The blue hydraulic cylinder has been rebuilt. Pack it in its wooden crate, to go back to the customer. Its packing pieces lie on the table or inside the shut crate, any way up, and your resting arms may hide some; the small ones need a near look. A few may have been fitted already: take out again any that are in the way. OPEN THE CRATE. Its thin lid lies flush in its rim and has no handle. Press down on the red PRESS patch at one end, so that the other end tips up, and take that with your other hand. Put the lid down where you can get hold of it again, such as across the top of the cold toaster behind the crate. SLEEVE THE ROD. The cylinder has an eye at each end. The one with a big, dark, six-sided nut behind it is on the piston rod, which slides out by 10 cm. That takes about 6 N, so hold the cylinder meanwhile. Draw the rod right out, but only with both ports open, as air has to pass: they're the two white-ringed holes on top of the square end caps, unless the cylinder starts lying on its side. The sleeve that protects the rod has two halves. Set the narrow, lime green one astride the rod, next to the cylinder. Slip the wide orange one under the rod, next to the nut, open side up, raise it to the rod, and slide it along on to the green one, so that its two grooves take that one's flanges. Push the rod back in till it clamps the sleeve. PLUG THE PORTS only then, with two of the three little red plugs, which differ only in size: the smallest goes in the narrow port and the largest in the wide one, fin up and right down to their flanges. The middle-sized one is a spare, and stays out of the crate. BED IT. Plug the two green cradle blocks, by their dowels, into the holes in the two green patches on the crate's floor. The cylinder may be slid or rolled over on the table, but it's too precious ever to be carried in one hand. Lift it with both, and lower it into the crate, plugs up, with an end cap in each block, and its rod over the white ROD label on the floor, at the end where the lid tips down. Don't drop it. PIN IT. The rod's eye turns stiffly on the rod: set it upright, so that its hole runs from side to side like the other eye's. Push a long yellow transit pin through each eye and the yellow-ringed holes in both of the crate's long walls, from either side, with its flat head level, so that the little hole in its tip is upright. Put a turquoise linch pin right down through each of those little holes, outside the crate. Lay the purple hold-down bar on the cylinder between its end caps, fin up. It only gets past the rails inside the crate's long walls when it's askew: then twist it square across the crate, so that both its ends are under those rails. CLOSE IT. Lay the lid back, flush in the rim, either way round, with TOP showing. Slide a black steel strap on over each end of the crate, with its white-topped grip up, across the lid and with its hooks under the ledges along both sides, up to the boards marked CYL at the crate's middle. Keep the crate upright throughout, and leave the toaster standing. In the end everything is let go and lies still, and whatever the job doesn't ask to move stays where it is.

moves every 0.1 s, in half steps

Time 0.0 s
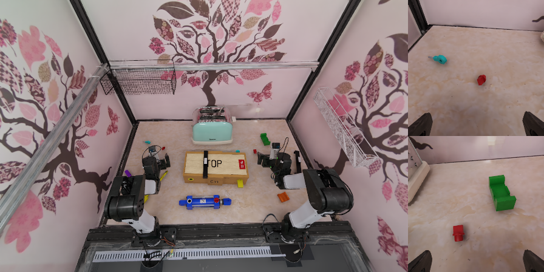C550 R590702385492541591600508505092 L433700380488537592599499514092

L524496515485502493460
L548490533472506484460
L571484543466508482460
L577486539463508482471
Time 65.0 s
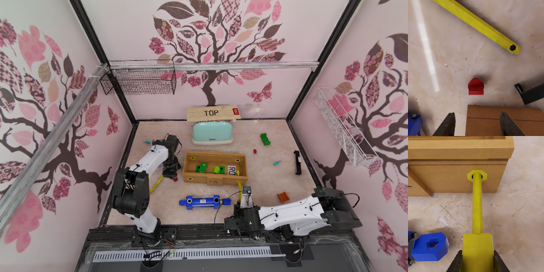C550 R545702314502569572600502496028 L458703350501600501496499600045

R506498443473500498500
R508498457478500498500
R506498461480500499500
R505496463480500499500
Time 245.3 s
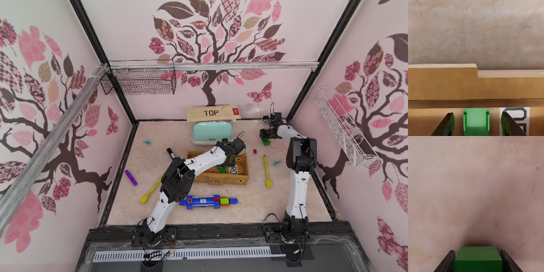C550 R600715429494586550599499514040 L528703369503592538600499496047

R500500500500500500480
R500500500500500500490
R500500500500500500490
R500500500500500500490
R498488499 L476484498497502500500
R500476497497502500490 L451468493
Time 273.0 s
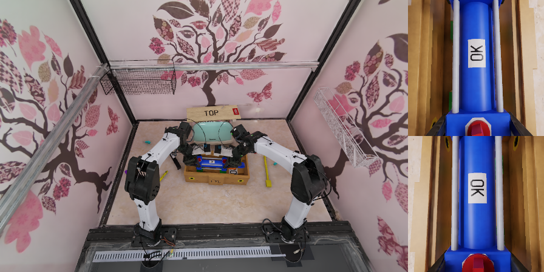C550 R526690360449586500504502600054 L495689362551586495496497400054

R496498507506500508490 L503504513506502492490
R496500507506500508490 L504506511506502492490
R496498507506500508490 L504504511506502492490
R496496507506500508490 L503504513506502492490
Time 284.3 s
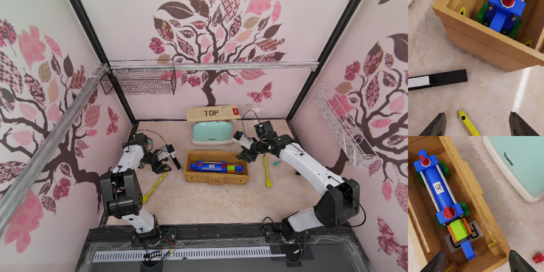C550 R546673366451580535551494586064 L452693359554582520542494409063

R589542478487548478500 L446482468521484491500
R593542479487552481500 L439484467522480492500
R595542480489554483500 L443486465525480492500
R592542481489552483500 L454486464524482494500
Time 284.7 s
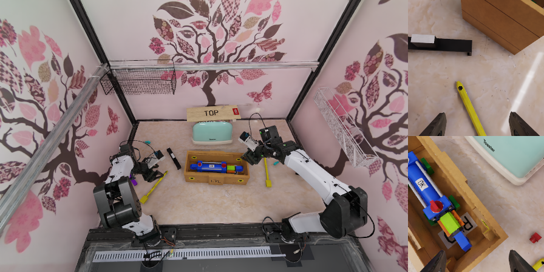C550 R553675366457579544566494575064 L441697351552580530558493419063

R592544481490554484500 L457488461525480495500
R593546479490556484500 L460490461527478496500
R589544478490552484500 L466490466525482498500
R592546478490554487500 L467494465524480499500
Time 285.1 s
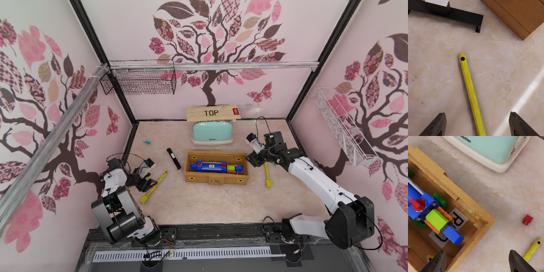C550 R559677365464578552578494563064 L433700343547578540571493430063

R596552479492558488500 L468498460524478499500
R590550476490552487500 L476496467523482501500
R590554476492554488500 L478500464523480501500
R595556477495558491500 L480504462523476504500
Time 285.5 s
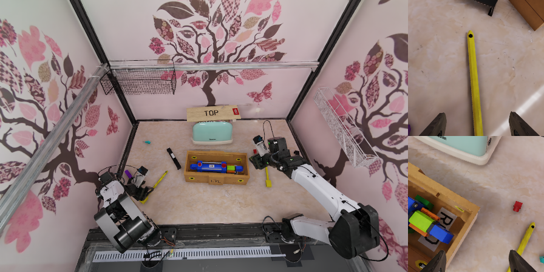C550 R567681364472575560589496545064 L428705334540576551584493446063

R586554475493550489500 L486502470522482502500
R589560475494554492500 L493488489520496507500
R593562476497558495500 L498474512519508508500
R601578467497562495500 L501472514519510508500
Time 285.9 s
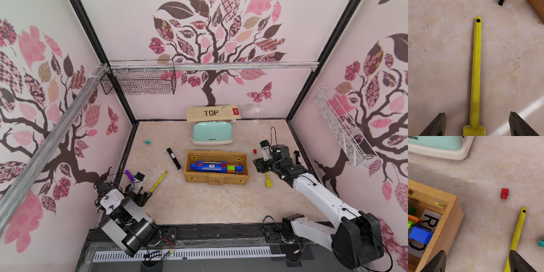C550 R574688362481572567596500528064 L426708330535575556589493454063

R598578464497560495500 L503474513518510507500
R585566470498552493500 L503474513518510507500
R576554472496546492500 L504474511518510507500
R569548474495540491500 L502478510513510506500
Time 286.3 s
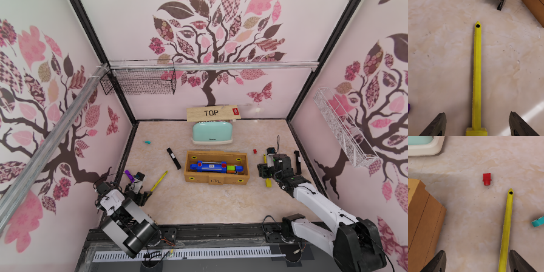C550 R580695360489569571599504512064 L426706330535574558588496453063

R564546473493536489500 L502484507510508503500
R563546472490532487500 L502492504504504501500
R560544469489530485500 L499494502
R558542471489528485500 L497496500
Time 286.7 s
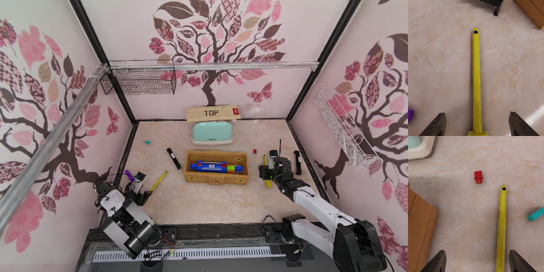C550 R582698359492567574600506504064 L427705331536571560586499449063

R557544469487528487500 L497496500
R557546467486528486500
R557544467486526486500
R553538468484524484500
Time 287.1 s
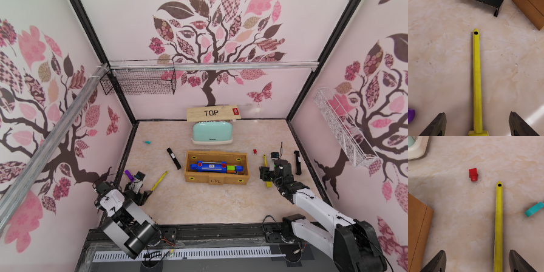C550 R584700358494566575600508501064 L426704331536571560586499449063

R550534471484522484500
R547532472484520484500
R547534472483520483500
R546536470483520483500
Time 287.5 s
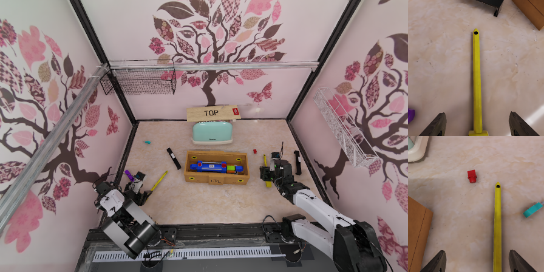C550 R584700359495565576600508499064 L426704331536571560586499449063

R547536469481520482500
R543536471483518483500
R536530473483514486500
R526524478486510488500
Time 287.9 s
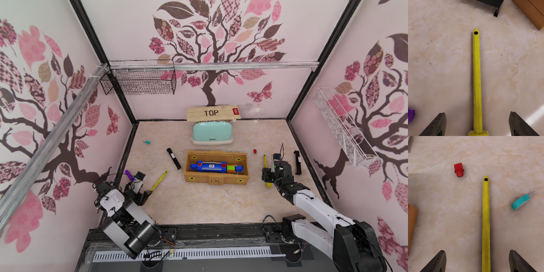C550 R588703357503568573600503493064 L426704331536571560586499449063

R517518483489506491500
R509510489494502495500
R502506494
hold
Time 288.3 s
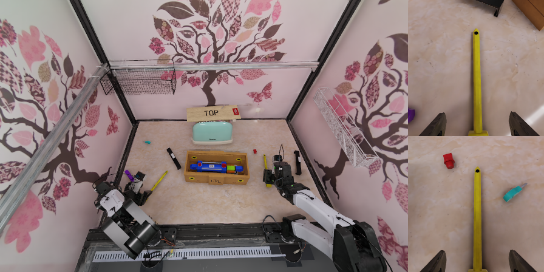C550 R590705355507571571600500491064 L426704331536571560586499450063

hold
hold
R496498502
hold
hold
R496498502
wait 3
R498518512502500501475 L504524508500498500475
R502536520502500501475 L506542515500498500475
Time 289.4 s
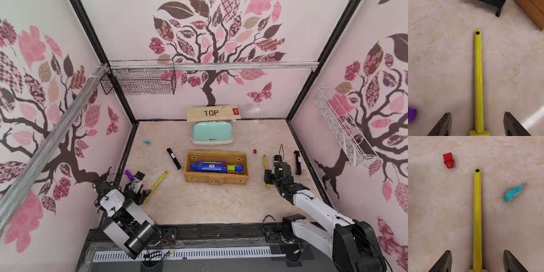C550 R590706355507571570600500491046 L426705332535571561587500451046

R500538521502500501486 L508546515498498499486
R502532523 L513550513
R501516527509500502500 L510542513
R502516525507500501500 L511542512500502500500
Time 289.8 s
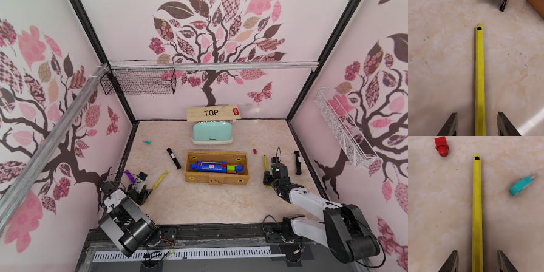C550 R591713356507572569600499490039 L427710334535572560587499451039

R502512520 L509532508
R500508518 L508530506
R501508517 L509528505
R503512515 L513530503
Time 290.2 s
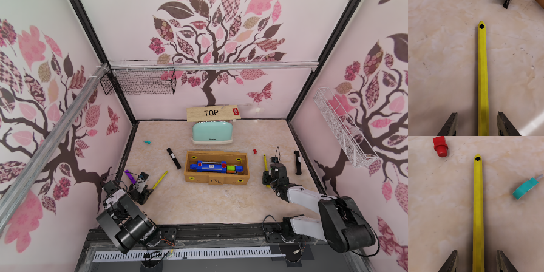C550 R590715358507571570600500490039 L427713335534571561587500451039

R503516513 L514530502
R503514513 L513530503
R501514514 L513532503
R503510513 L512526502
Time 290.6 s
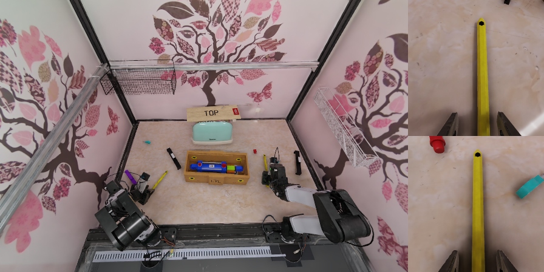C550 R591718359507571570600500490039 L428716336535572561587499451039

R502504510 L510520498
R502500507 L510516498
R502502504 L512516495
R503504503 L514516493
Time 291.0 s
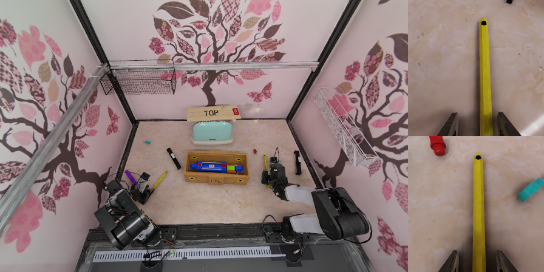C550 R591718360507570571600500490039 L428716337534571561587500451039

R502504501 L515516492
R502504501 L511512493
L505506497
hold
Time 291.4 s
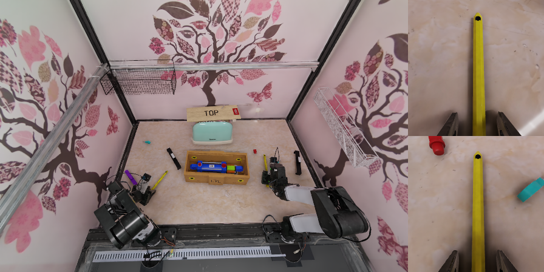C550 R591718360507571570600500490039 L429718336536572560587498451039

hold
hold
hold
R500500500500502500467 L501502498500500500467
R500500500500502500467 L500500500502500501467
